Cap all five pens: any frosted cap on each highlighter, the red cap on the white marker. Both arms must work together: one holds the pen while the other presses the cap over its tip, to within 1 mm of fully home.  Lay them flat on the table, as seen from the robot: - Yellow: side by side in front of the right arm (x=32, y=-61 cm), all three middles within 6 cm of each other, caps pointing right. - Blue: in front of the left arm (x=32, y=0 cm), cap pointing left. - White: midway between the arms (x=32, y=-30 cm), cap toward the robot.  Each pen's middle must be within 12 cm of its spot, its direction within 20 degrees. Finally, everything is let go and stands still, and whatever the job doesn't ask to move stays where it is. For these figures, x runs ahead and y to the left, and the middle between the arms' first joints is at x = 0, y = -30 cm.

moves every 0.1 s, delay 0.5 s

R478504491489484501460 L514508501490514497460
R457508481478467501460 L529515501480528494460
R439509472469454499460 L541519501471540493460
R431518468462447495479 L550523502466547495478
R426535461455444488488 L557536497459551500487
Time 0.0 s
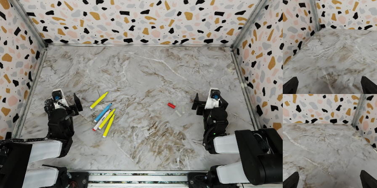C561 R578683347517525595598491485095 L414684343467520592594509532095

R426544451453443483500 L559543489456553503500
R427540445457442477500 L558543484457553507500
R431533443462442474500 L554539481460553510500
R437526444469443470500 L538527479472539508500
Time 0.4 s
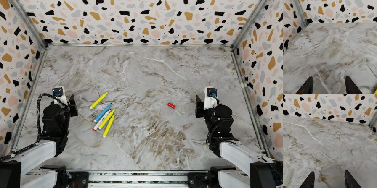C561 R568679344491537593599490513042 L419684345488534593599508510043

R444522444473444467500 L525517477483525504500
R450520446480445463500 L512509478490513501500
R457518449485447460500 L507503486495508500500
R462517452493448458500 L506499493497505499500
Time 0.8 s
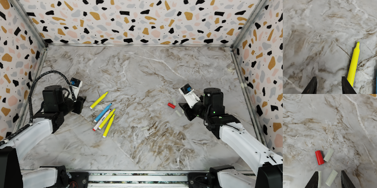C561 R541687337458576550569491572035 L434694348527571565589506456037

R466515456498448457500 L506497496499504499500
R488510469499464468500 L505496499
R509505482498480478500 L504496501
R525500492498494486500 L502496502
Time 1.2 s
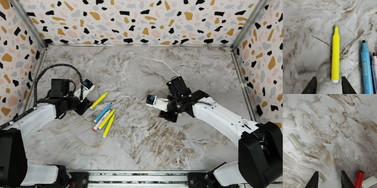C561 R516692326468594510513494599035 L438698343534581548579502439037

R523498497498498490500 L501497502
R516497496497499493500 L500498501
R513497495497499494500
R511497496497500495500
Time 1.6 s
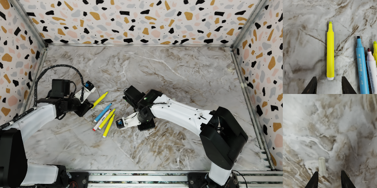C561 R500697315493600503467495594035 L439699341537581545577501436037

R507498497498500497500
R504500498
R502500498
hold
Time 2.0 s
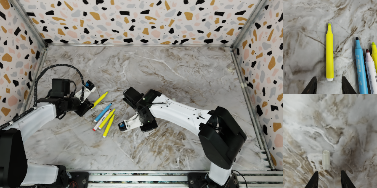C561 R504697315499600502466498594035 L440698342537581545577501436037

hold
hold
hold
hold
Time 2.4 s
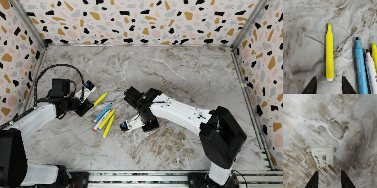C561 R506696314502600501466500594035 L440698342537581545577501436037

R496508500 L503507504
R493513500 L505513507
R491517499499500500500 L506517509500501500500
R493520498 L504522507
R495519497 L502522505
R495516497 L501519504
R497514496 L500517501
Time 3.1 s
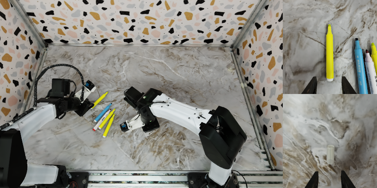C561 R505696315502600501466500594035 L441698342538580546576502435037

R499515495 L499519498
R500517494 L499521496
R500518494 L499523494497499500500
R500517494 L499523494497499500500
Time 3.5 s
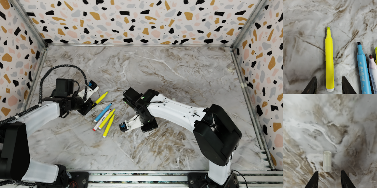C561 R504700316502600501466500594035 L442701345538580546576502435037

R499514494 L499520494497499500500
R499511494 L499516495497499500500
R500509494 L499514495497499500500
R500509493 L499514494496499500500
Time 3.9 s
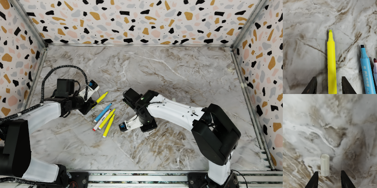C561 R504702316501600501466499594035 L442703346538579548576503435037

R501509493 L499515493496499500500
R501508494 L499515493496499500500
R500505496 L499513493496499500500
R499502498 L499507496
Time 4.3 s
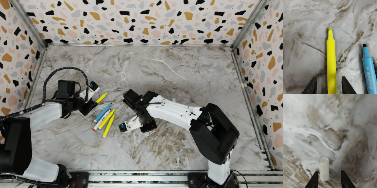C561 R504703316501600501466499594035 L442704346538579548576503435037

L499502500
hold
hold
hold
